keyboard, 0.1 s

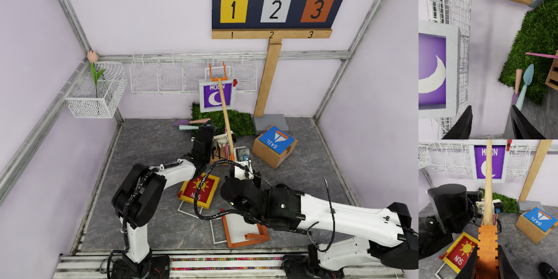R 80 556 352, -15 31 94, 99 0 16, 21. L 2 662 610, 15 17 97, 11 98 -18, 48. Camera 877, 0 77 63, 100 0 0

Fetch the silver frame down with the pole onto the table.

R> x21 L> d1 f1 w2 i1 j2
